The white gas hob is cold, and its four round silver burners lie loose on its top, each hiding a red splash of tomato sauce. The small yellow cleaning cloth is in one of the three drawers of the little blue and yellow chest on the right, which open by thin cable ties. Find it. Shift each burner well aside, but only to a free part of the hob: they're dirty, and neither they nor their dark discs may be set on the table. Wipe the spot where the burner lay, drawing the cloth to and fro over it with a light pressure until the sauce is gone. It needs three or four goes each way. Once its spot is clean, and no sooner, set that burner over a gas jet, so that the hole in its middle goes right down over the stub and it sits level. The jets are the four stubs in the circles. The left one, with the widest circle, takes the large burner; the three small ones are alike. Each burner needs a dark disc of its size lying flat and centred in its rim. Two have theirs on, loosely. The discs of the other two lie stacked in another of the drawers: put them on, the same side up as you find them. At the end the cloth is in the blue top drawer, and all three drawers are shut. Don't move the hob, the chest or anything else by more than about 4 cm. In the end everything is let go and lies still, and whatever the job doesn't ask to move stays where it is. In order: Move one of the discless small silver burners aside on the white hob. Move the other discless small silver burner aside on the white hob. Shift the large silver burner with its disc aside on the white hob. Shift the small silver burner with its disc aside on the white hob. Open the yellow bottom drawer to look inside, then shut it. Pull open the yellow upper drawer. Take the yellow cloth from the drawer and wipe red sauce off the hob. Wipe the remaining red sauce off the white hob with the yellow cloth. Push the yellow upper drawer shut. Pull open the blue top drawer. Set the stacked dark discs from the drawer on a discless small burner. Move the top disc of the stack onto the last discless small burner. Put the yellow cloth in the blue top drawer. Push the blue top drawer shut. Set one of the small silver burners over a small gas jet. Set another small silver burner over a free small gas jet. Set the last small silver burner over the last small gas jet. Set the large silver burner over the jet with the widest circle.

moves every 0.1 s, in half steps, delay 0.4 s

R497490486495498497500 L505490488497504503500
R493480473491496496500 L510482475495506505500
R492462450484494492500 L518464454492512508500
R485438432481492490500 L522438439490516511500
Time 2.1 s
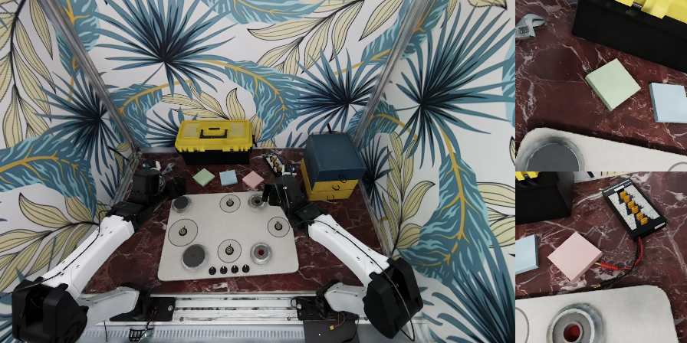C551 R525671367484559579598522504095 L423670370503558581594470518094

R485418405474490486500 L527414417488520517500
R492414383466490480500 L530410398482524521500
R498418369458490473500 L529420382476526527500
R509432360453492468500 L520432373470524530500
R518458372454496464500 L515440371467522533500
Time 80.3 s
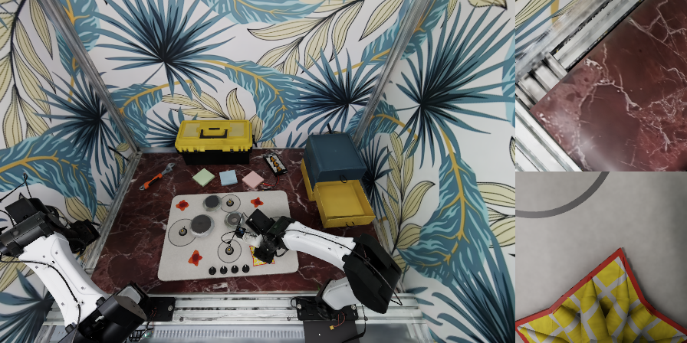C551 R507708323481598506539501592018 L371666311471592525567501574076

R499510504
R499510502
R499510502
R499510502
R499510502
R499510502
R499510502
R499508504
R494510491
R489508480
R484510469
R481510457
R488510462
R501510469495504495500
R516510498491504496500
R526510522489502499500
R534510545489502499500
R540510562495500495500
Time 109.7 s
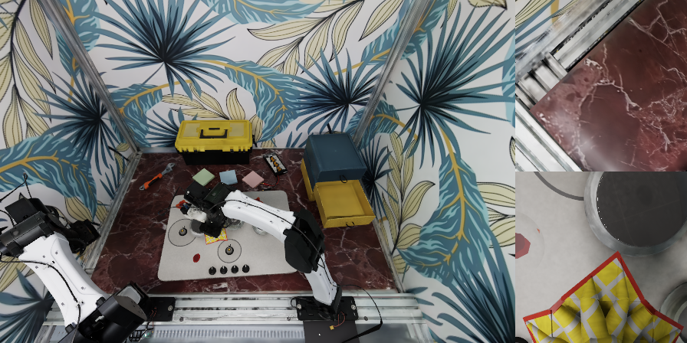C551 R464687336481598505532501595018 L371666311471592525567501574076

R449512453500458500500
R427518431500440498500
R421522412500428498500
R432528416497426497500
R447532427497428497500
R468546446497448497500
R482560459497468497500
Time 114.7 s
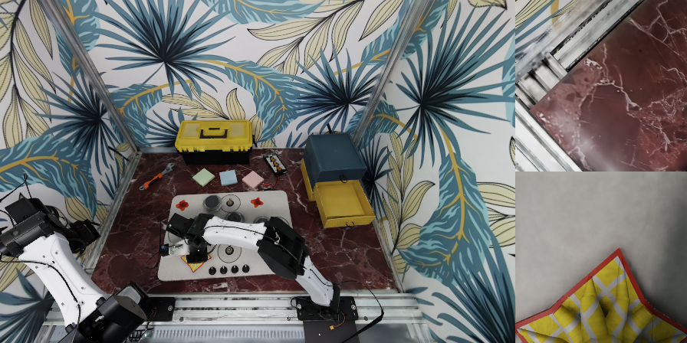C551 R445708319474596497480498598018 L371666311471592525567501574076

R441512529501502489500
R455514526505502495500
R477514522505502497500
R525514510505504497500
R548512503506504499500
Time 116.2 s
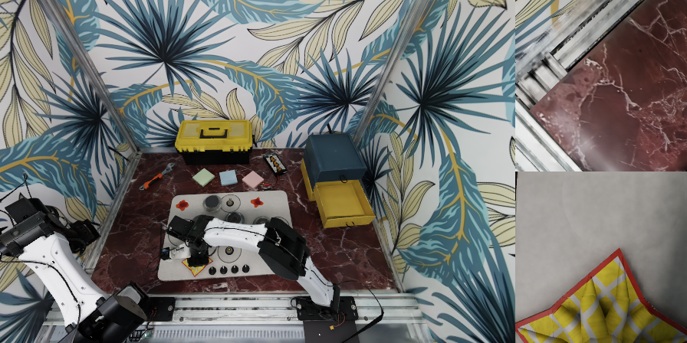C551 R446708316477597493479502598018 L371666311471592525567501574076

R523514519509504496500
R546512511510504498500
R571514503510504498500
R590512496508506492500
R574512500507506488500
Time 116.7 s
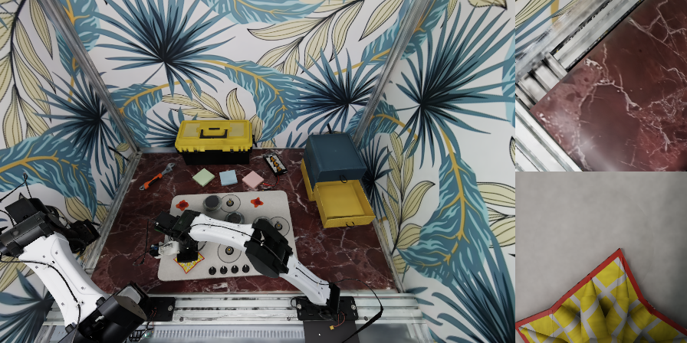C551 R438708318480598491479505598018 L371666311471592525567501574076

R552512510505506486500
R506512525507506488500
R480512536507506486500
R455512544507506488500
R440512550508506492500
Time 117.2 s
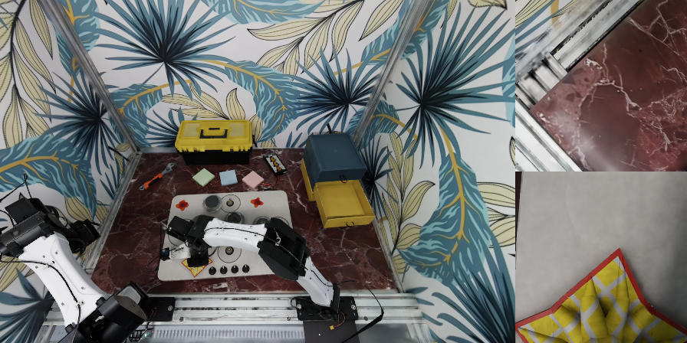C551 R446708315475597492478502598018 L371666311471592525567501574076

R457514544509506496500
R480514536509506496500
R524514521509506496500
R547514513510506498500
R569514506510506498500
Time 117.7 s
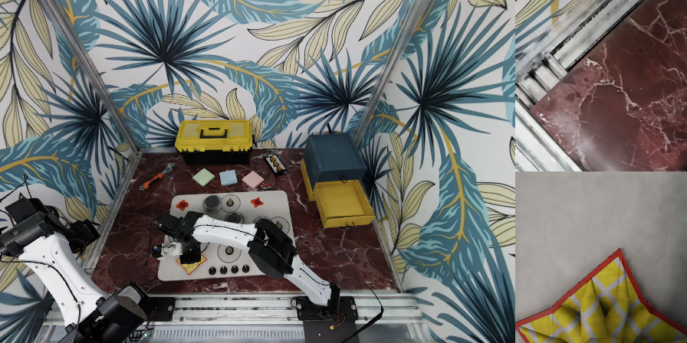C551 R439708318480597491478505597018 L371666311471592525567501574076

R590512498508506492500
R575512504507506486500
R554512511507506486500
R507512527507506486500
R480512538507506486500
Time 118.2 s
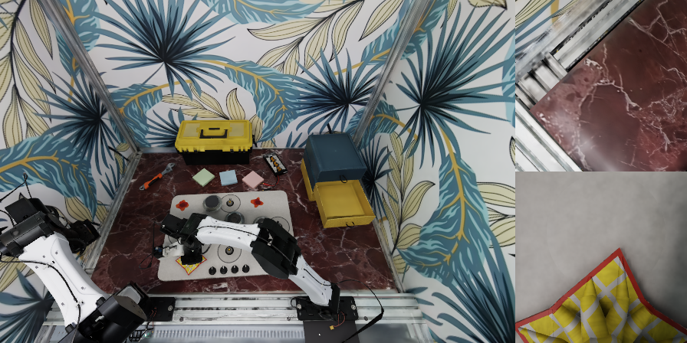C551 R442708317475596492478502597018 L371666311471592525567501574076

R458512545507506488500
R443512551508506492500
R458514545509506496500
R479514538511506495500
R524514523511506495500
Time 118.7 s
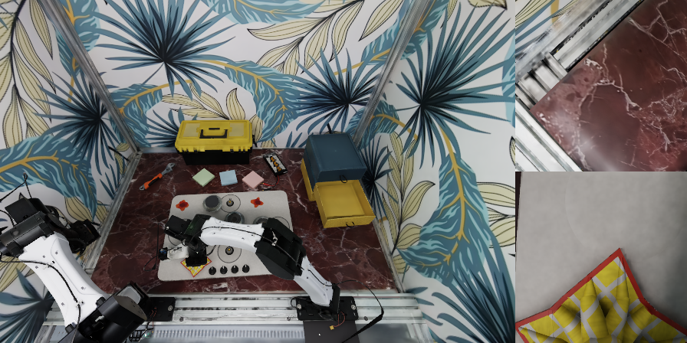C551 R444708316478597491478504597018 L371666311471592525567501574076

R549512515512506497500
R547488515512506497500
R539460517508506492500
R526436522508506490500
R522410523508506492500
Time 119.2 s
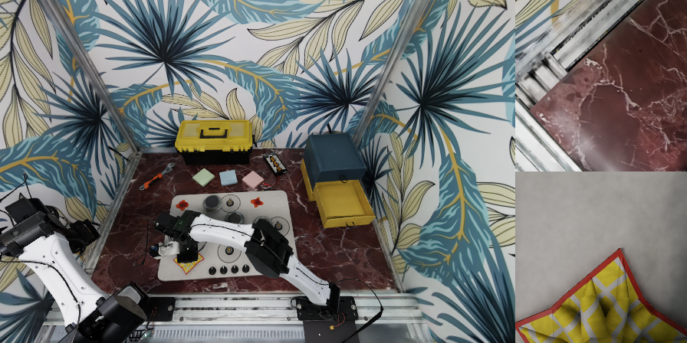C551 R438708318478597491478504597018 L371666311471592525567501574076

R512394540513506501500
R515394552514506505500
R545416582513506503500
R568428609513506503500
R573434622514508507500
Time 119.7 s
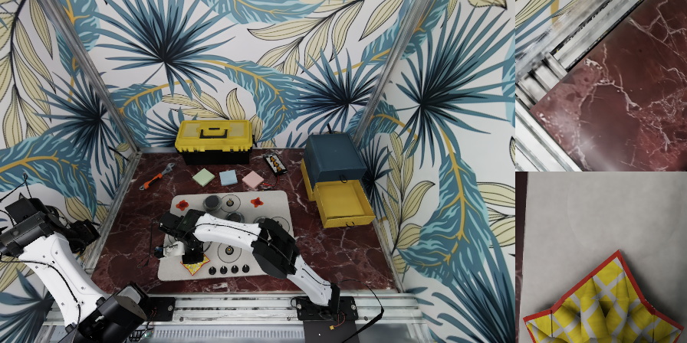C551 R444703316483598489478507597018 L371666311471592525567501574076

R568428615515506511500
R548422585516500515500
R532422564516498517500
R516430541514496515500
R511436534514500513500
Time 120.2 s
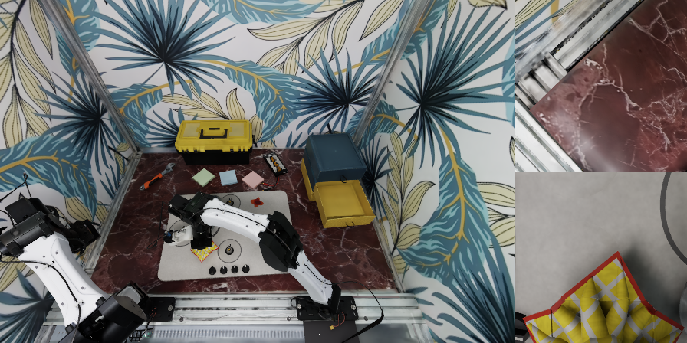C551 R454698328488599489481509598018 L371666311471592525567501574076

R505440530514502513500
R501440531514504515500
R501440531514504515500
R502440533516504515500
R498444527514504513500
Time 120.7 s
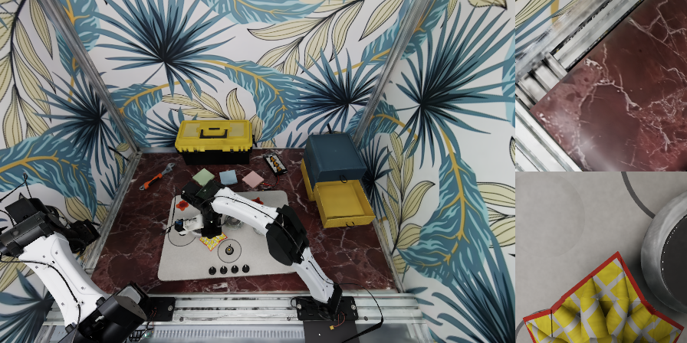C551 R459696334487599489479508597018 L371666311471592525567501574076

R497458523513504509500
R497478519510502506500
R497494511
R498502507
R497502505
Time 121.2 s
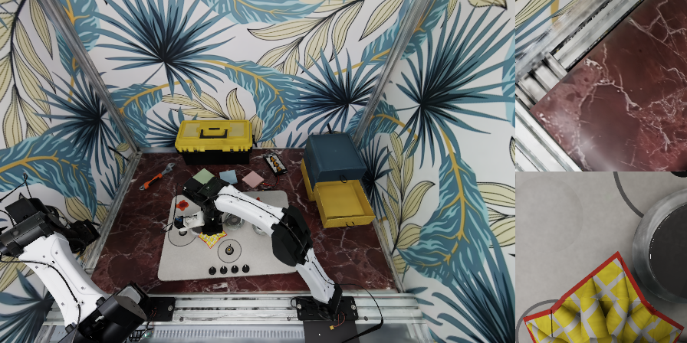C551 R460690335483598492479504598018 L371666311471592525567501574076

hold
hold
hold
hold
R508502508498508500500
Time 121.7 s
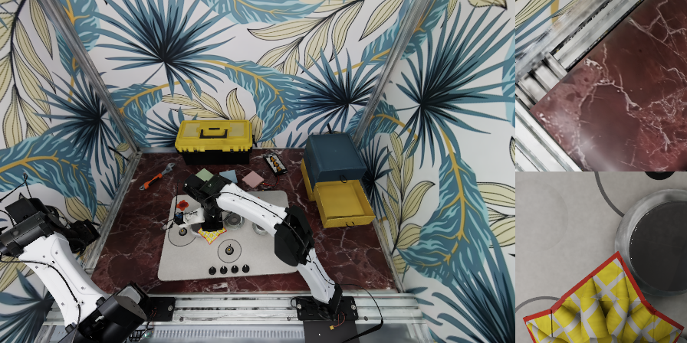C551 R460688337481598496480501598018 L371666311471592525567501574076

R519504518498516500500
R535506533498530499500
R550506543498540499500
R566506558498556499500
R576508568500566500500
R580510575500574500500
R581510577500576500500
R577512580500578502500
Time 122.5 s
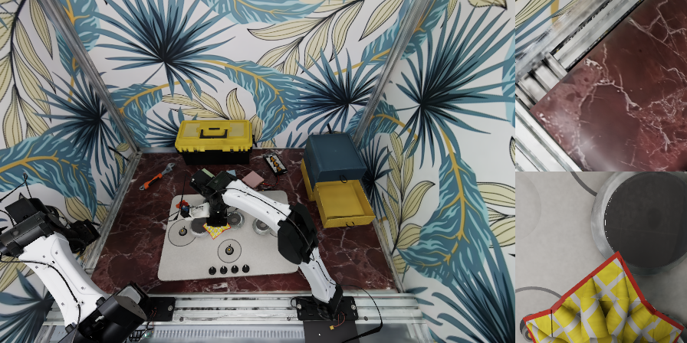C551 R465688343481598498493501600018 L371666311471592525567501574076

R579514577499578502500
R581514577498578500500
R581512577500578500500
R577516572500578500500
R574522566498580500500
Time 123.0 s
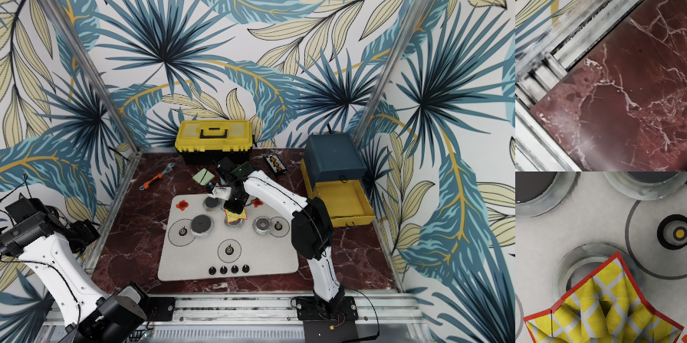C551 R483689359482598507537500593018 L371666311471592525567501574076

R559540554498564500500
R547560542498548499500
R526588522496530499500
R513606511495518497500
R499598504495510497500
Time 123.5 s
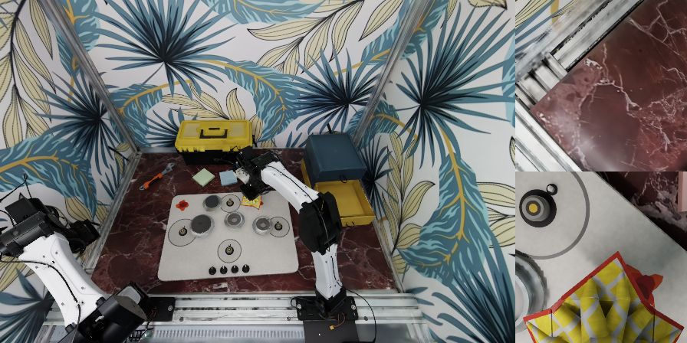C551 R500690374485598515575501566018 L371666311471592525567501574076

R495582505498506499500
R495566505
R499560502
R500552500495504497500
R501546498495504497500
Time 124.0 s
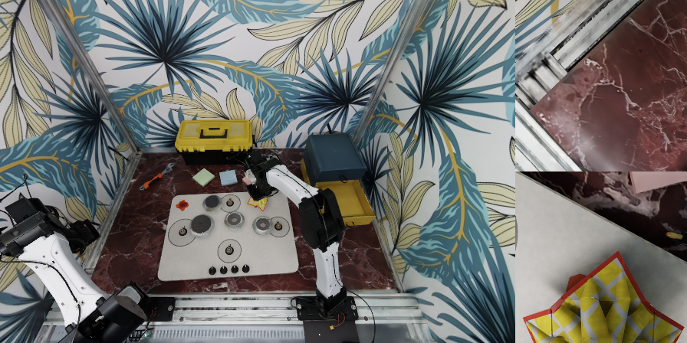C551 R506701378488598517585501553018 L371666311471592525567501574076

R503542495493504496500
R504540493493504496500
R504540493493504496500
R504540491493504496500
R504536491493504496500
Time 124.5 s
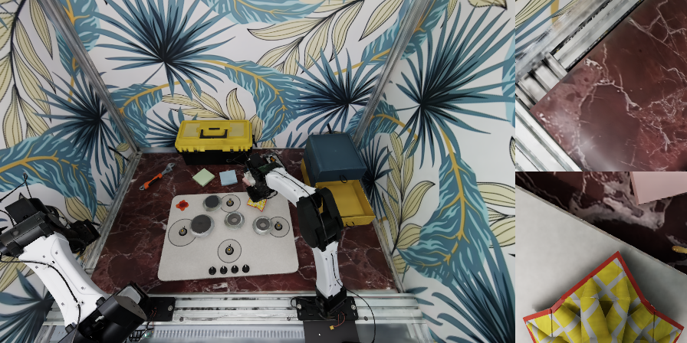C551 R505704379486597519585501553018 L371666311471592525567501574076

R504524493495502495500
R501510498
R501510498
R501510498
R501510498
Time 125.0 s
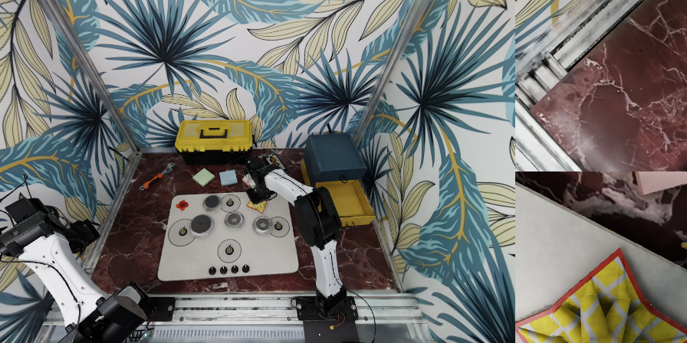C551 R505708378488598517585502552018 L371666311471592525567501574076

R501510498
R501510498
R501510498
R501510498
R500510498
R500510498
R500510498
R501510498
R511510503
R523510511
R533510517
R540510521
R538510520
R534510514
R502510493
R475508475
R456508463
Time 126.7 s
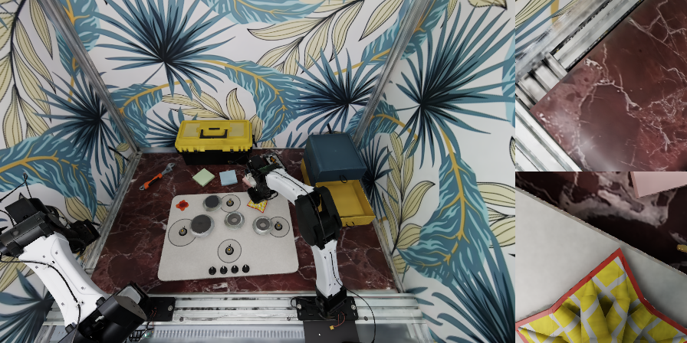C551 R506708380487598517585503552018 L371666311471592525567501574076

R439510453
R448510457494500499500
R465510465492498502500
R507510488491498504500
R539510507491500504500
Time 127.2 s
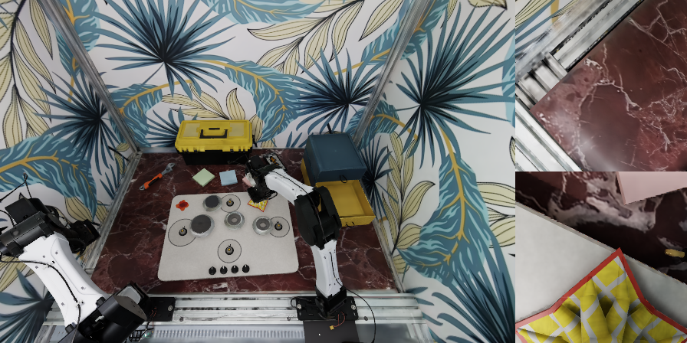C551 R505708380490597520586498551018 L371666311471592525567501574076

R560510518488498503500
R575510527490498502500
R564508519493496498500
R545508507495496495500
R502508481494496493500
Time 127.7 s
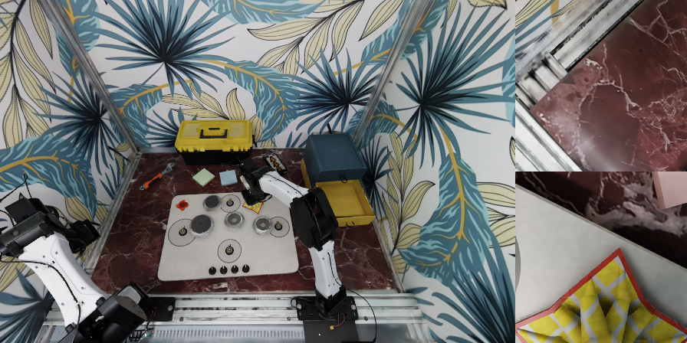C551 R501708378488597520586500551018 L371666311471592525567501574076

R472508464494496493500
R456508453494498493500
R436508442493498496500
R446510447490496500500
R465510457488496503500
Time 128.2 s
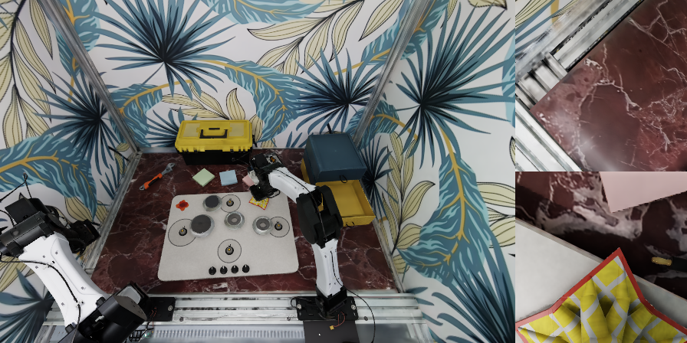C551 R508708383486597520586502551018 L371666311471592525567501574076

R510510483488498503500
R544508504488500503500
R563508515488498503500
R578508524490498500500
R568508516493498496500
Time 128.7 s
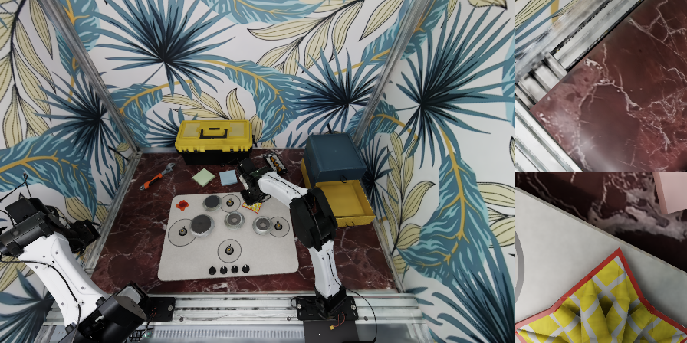C551 R500708378490597522586497551018 L371666311471592525567501574076

R548508505494498493500
R505508478494496493500
R474508461494496493500
R457508449494498493500
R440508439493498496500
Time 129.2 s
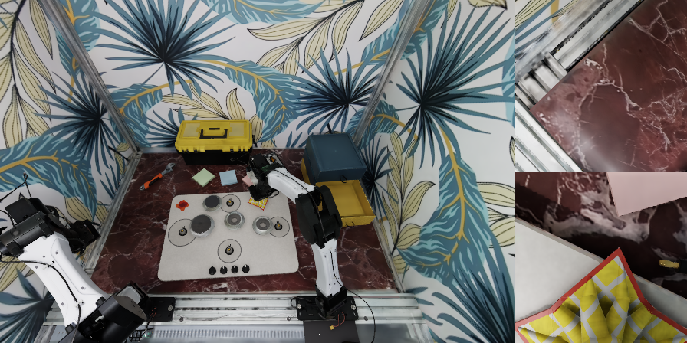C551 R507708383485597520586503551018 L371666311471592525567501574076

R447510443489496499500
R466510453488496501500
R514510482488500501500
R548508503488500501500
R567508514488500501500
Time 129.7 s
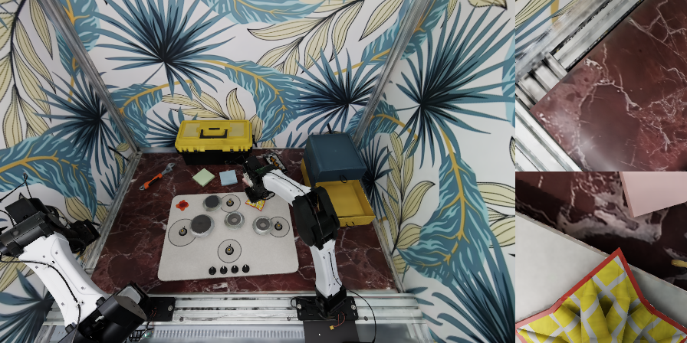C551 R502708380490597522586498551018 L371666311471592525567501574076

R582508523490498500500
R572508517492498494500
R552508504492498494500
R506508476492496494500
R475508457492496494500
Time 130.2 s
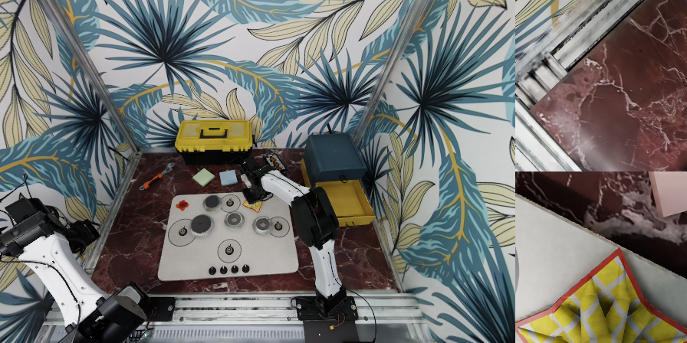C551 R502708380486597520586502552018 L371666311471592525567501574076

R456508447492498494500
R439508437492498494500
R446510441489496499500
R465510451488496501500
R513510478488498501500
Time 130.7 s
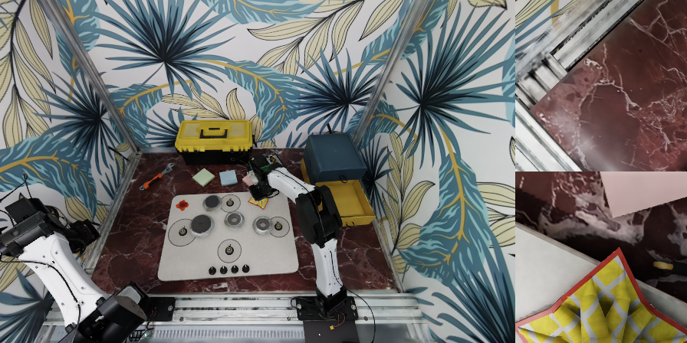C551 R507708383487597521586500550018 L371666311471592525567501574076

R548508501488500501500
R543488500488498501500
R537466493489498499500
R531446490491498496500
R516426490495496497500
